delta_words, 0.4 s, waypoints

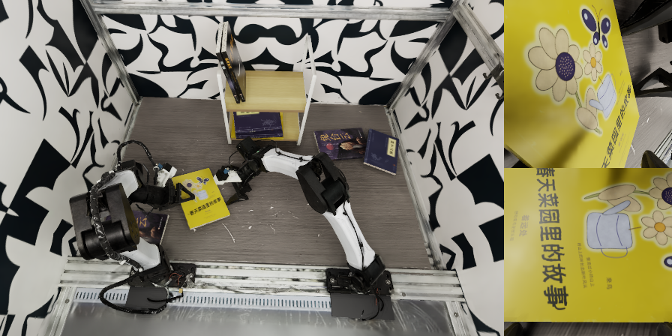R -88 891 418, -73 58 -36, -44 0 90, 90. L -217 851 369, 70 69 18, 71 -71 -5, 72. Camera 904, 1 86 50, 100 -2 0

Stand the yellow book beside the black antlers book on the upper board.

R right 5 down 23 near 13 tipnear 1 tipright 5 open 1 L right 6 up 26 away 19 tipnear 5 ccw 20 tipright 16 close 38
